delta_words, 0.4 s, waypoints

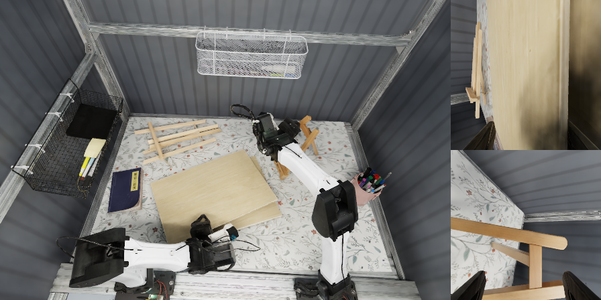R 254 728 589, 64 40 66, 43 -89 12, 74. L -69 886 280, -1 57 82, 23 80 -55, 60. Camera 953, 0 82 57, 100 -1 0

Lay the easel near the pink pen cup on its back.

R right 0 close 28 L left 2 down 4 near 41 tipnear 13 cw 1 tipleft 3 close 1
